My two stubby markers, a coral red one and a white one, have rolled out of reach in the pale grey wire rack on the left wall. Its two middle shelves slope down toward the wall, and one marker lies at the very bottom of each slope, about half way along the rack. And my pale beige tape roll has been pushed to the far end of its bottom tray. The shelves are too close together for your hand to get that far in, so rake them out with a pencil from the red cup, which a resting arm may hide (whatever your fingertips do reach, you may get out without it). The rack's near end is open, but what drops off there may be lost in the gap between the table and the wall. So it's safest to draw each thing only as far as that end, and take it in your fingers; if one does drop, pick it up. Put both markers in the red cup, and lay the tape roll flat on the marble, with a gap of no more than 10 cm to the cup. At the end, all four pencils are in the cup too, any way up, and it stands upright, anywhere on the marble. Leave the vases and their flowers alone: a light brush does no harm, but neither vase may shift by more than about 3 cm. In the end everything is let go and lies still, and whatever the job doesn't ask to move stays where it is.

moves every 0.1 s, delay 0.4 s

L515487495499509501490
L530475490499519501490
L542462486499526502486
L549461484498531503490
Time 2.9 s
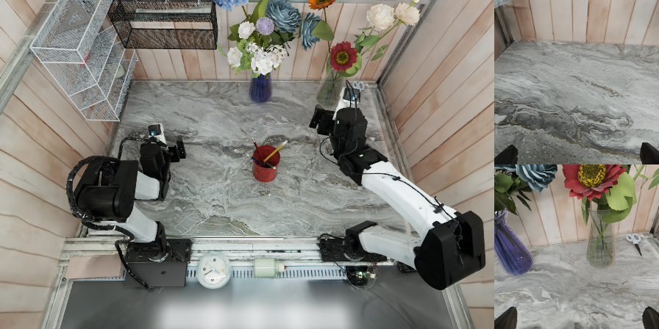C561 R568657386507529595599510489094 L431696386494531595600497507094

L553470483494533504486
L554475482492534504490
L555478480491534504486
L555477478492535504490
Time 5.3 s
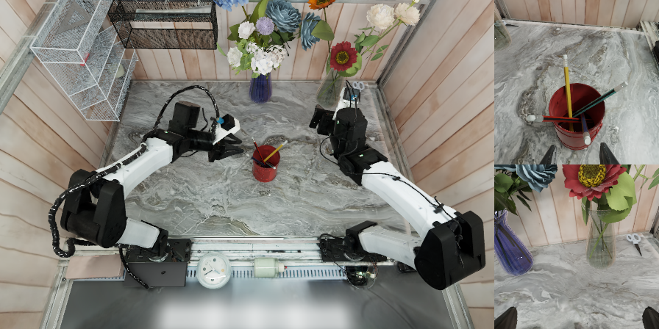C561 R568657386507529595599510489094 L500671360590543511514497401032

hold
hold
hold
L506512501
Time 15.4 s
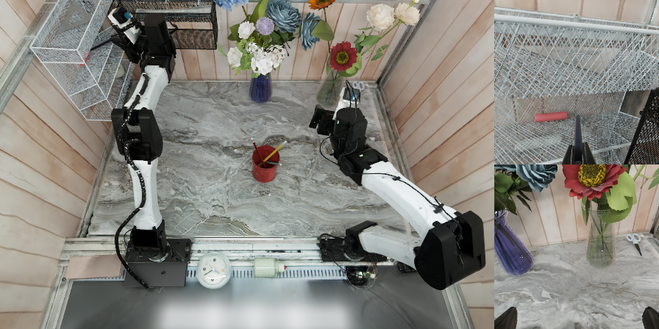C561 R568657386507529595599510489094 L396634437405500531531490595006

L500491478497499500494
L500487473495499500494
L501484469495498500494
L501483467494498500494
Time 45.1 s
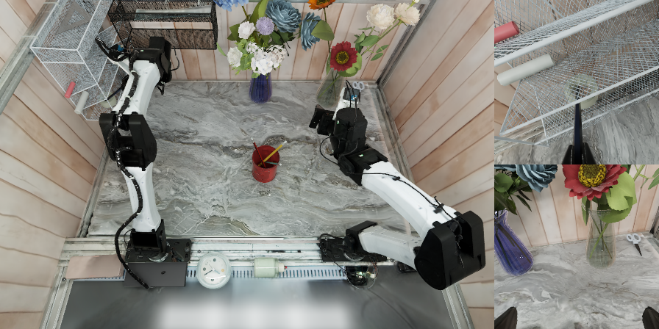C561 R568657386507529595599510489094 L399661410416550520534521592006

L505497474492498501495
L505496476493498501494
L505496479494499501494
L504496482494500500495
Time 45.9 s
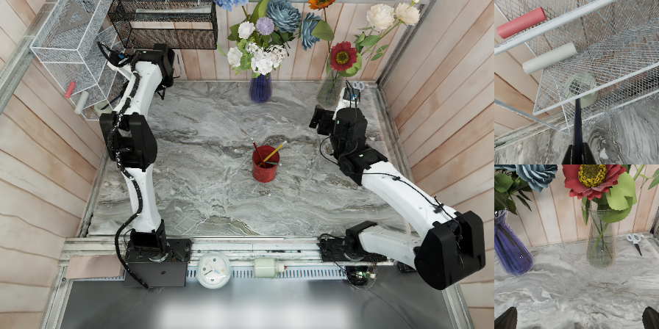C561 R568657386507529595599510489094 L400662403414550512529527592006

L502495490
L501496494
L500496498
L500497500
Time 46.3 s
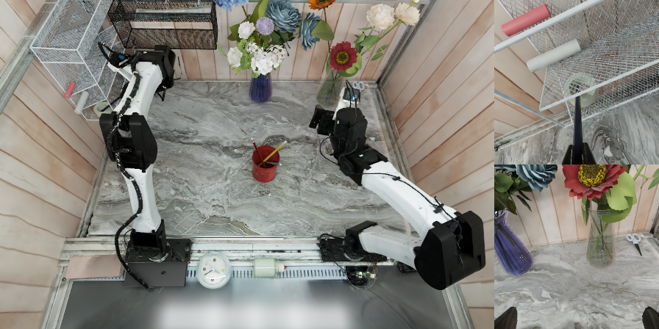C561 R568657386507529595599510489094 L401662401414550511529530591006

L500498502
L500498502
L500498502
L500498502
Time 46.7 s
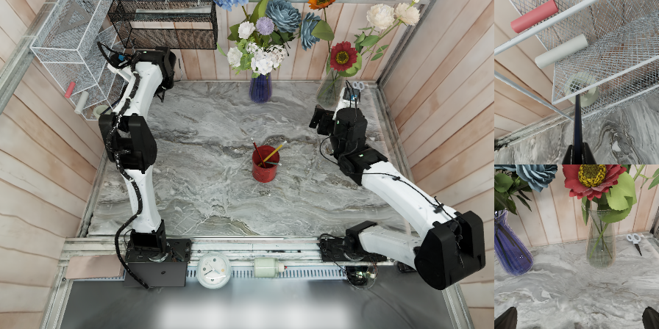C561 R568657386507529595599510489094 L401661399414551509529533590006

L500498502
L500498502
L499498502
L499498502
L499498501
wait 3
L501493499502501501495
L503489498503501500495
L505484497505502500495
L507482496505502500495
L516478492505505500495
L524476489506508500495
L533473485506511499495
L537472483507512499495
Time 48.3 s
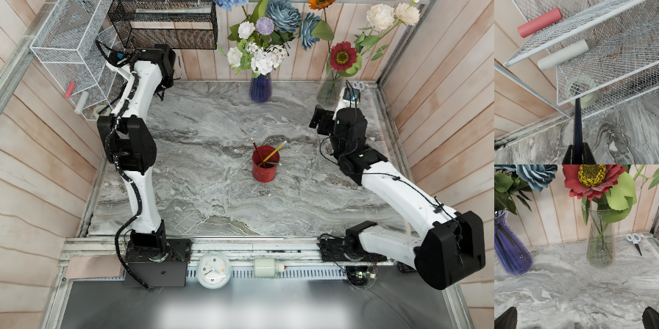C561 R568657386507529595599510489094 L402657398414550512530529591006

L537472484507512499495
L537476484506512499495
L541482484502515498495
L544486482498518497495
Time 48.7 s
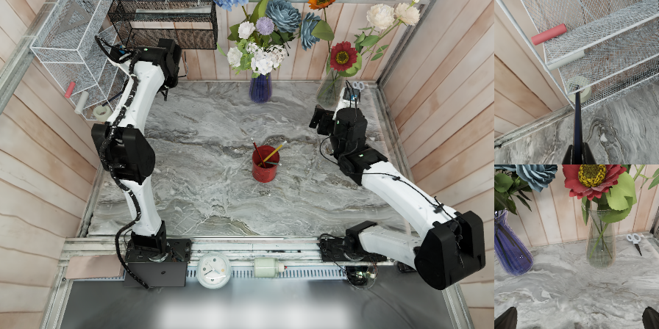C561 R568657386507529595599510489094 L410647395417550524538520590006

L554496479489526494495
L562506477482532492495
L568514475476538492495
L571519474474541492495
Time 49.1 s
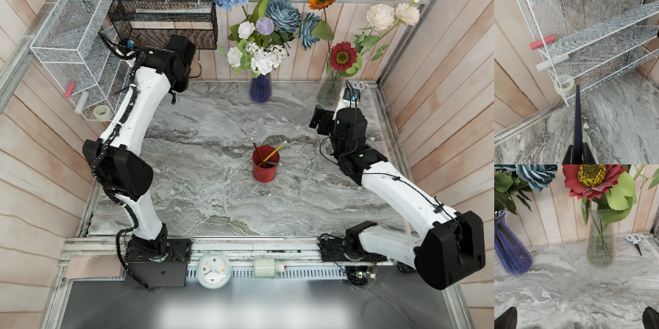C561 R568657386507529595599510489094 L424636389423548542552509585006

L572521473474543493495
L573520471476544494495
L573517469478546494495
L573515467480547494495
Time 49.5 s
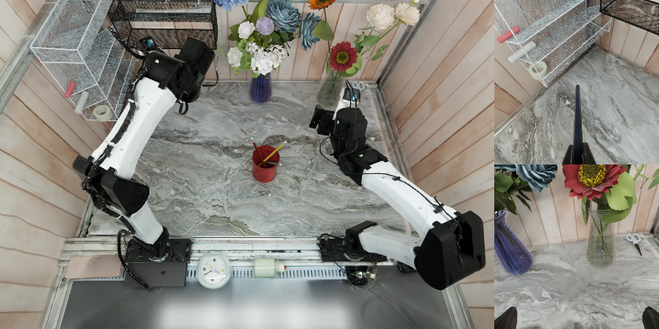C561 R568657386507529595599510489094 L444632382444558559577511563006

L571514465482547494495
L571513465484547494495
L570512465487546494495
L568512466489545494495
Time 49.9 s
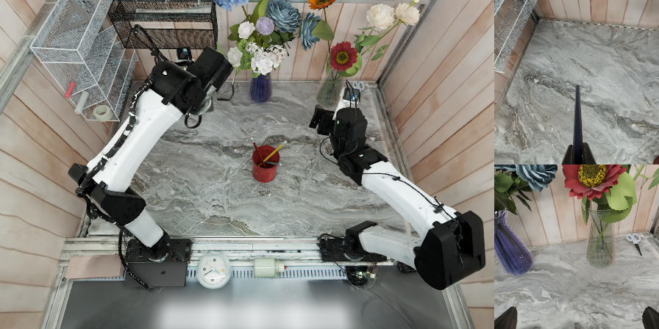C561 R568657386507529595599510489094 L465635373474573564596515522006

L566511466491544493495
L564512466492544493495
L554510473494536493495
L544508479495529494495
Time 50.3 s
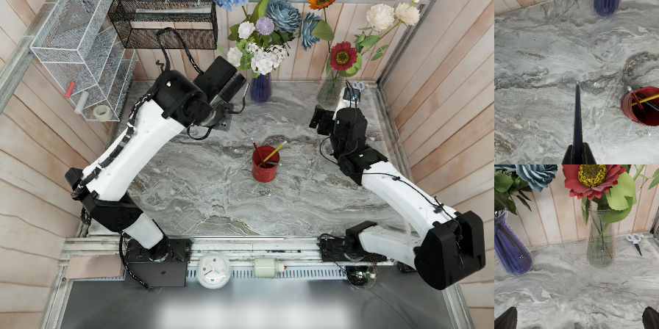C561 R568657386507529595599510489094 L485637361505582557596511476006

L531505488497519495495
L522505494497513496495
L516505497498508497495
L514505499498506497495
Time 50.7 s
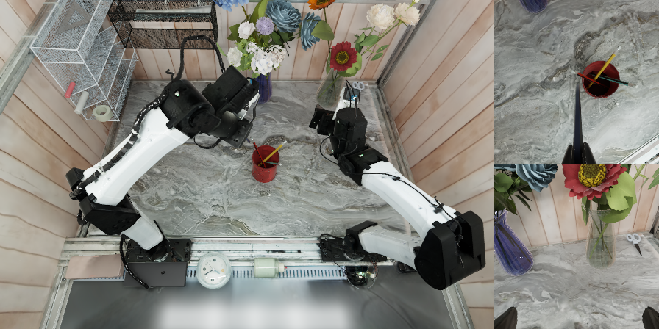C561 R568657386507529595599510489094 L500639351528585545581504442006

L513505500498505497495
L513505500498504497495
L511506501498503498495
L508506501
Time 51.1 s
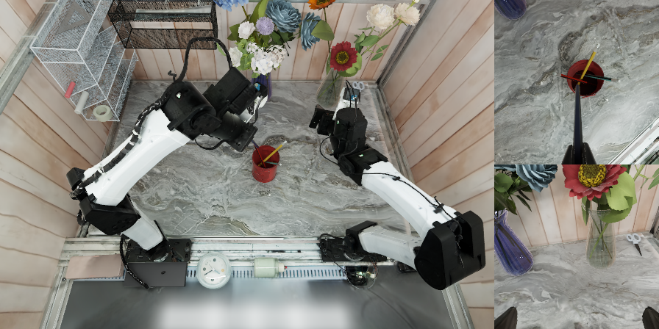C561 R568657386507529595599510489094 L503639349533585541575503434006

L505506502
L503505502
L501504501
L500502500
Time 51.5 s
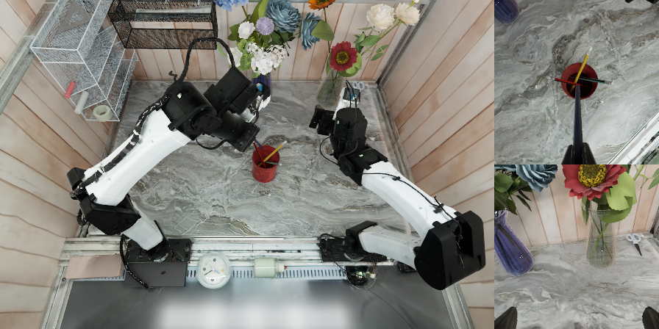C561 R568657386507529595599510489094 L505639349537584539573500432006

hold
hold
hold
hold
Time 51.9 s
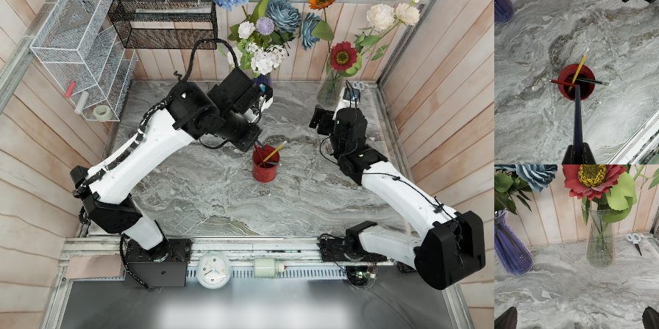C561 R568657386507529595599510489094 L507640349537585538572499431006

L505513500498499502495
L511526500496499505495
L516537501494499506495
L519541502494499506495
L516539506497498503495
L514536508
L513535510
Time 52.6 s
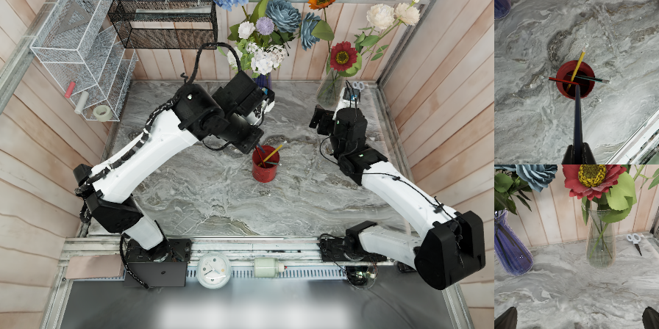C561 R568657386507529595599510489094 L508645349534587535572500430006

L514533513502498497495
L515532514503499496495
L516532516503499495495
L515530514502499496495
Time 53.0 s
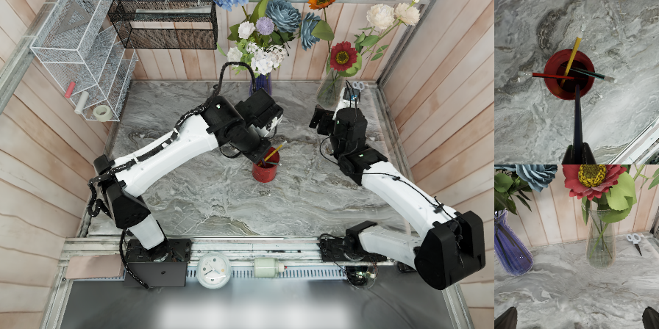C561 R568657386507529595599510489094 L512660349528591529572501430006

L514525513502499496495
L511520512502499497495
L509518511502499497495
L506511509502499497495
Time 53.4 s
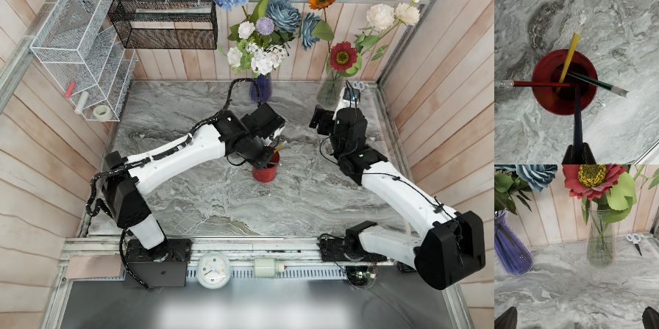C561 R568657386507529595599510489094 L515673351528591529572500430006

L504505507
L502500506
L501498505
L499499504
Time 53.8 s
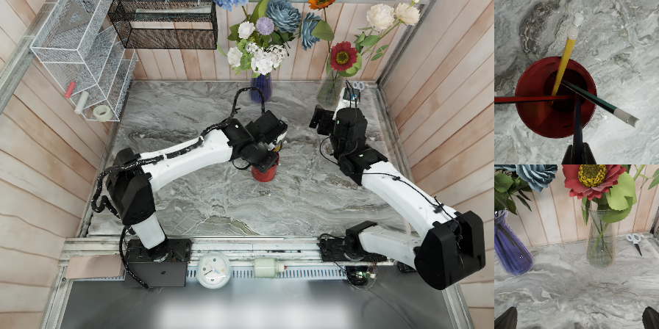C561 R568657386507529595599510489094 L518681353529591530572500430006

L498500504
L498500503
hold
hold
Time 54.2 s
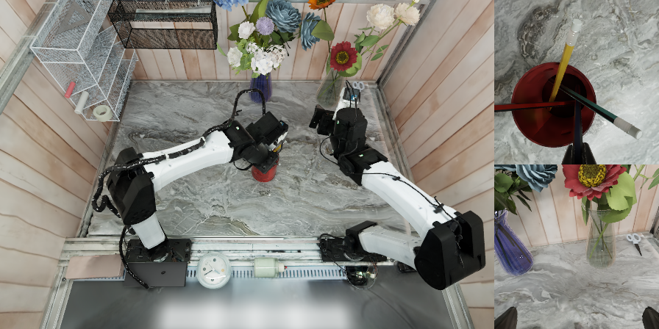C561 R568657386507529595599510489094 L519681354531590531572500430006

hold
L500500499499500500523
L500500499499500501523
L500500499500500500517
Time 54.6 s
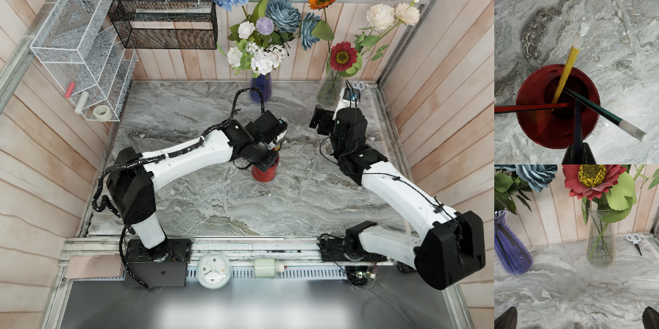C561 R568657386507529595599510489094 L518681355531590532573499431006

hold
hold
hold
L504484504
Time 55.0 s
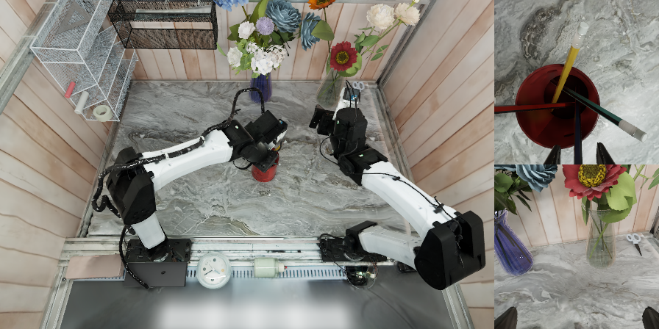C561 R568657386507529595599510489094 L518681355531590532573499431027

L508468508
L496458516503500499500
L480457521506501497500
L449470524509501497500
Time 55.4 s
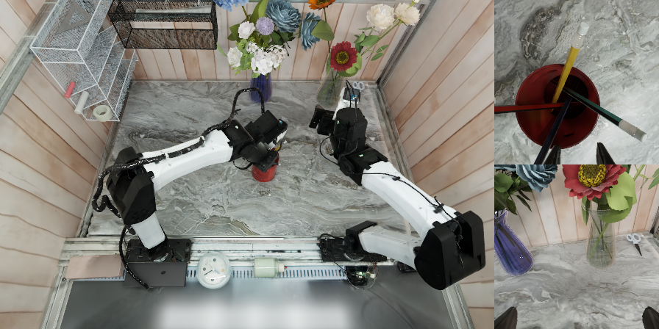C561 R568657386507529595599510489094 L518681355531590532573499431027

L433470527513502495500
L427468527518504493500
L433464530522505492500
L438467529525507494500
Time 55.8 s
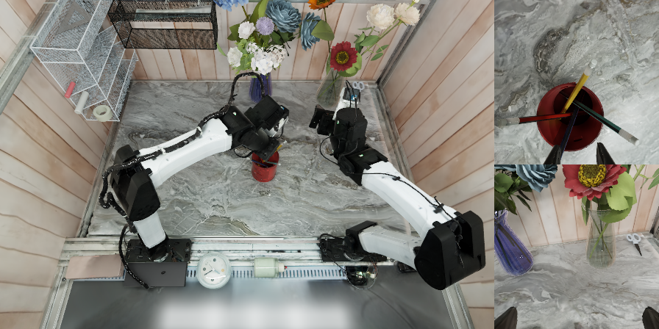C561 R568657386507529595599510489094 L517672361532588535573500432027

L439469528527508496500
L437471525529508500500
L436469524530508502500
L436468521532508505500
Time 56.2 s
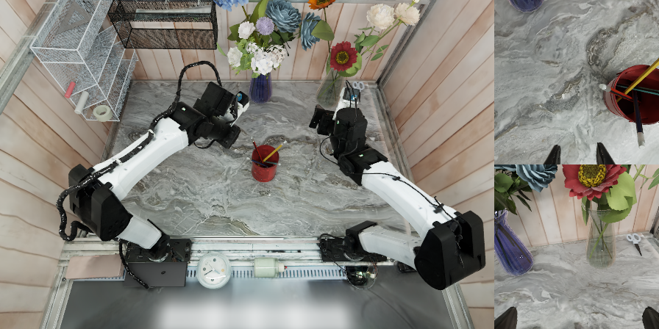C561 R568657386507529595599510489094 L490666371533582547576506436027

L435468520533508508500
L436469515533508512506
L436469511533508516506
L435469506533508520511
